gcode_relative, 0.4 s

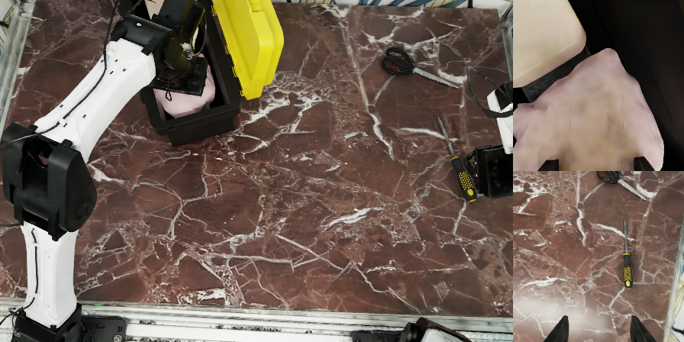R 282 -363 250, 48 11 -87, 23 -97 1, 52. L 478 129 100, 30 -4 -95, -13 -99 0, 50. Camera 18 -37 891, 34 2 -94, 5 -100 -1

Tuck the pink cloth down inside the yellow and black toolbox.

T2 G91 G1 X0.7 Y0.1 Z0.5 A0.0 B0.1 C-0.1 S45.0
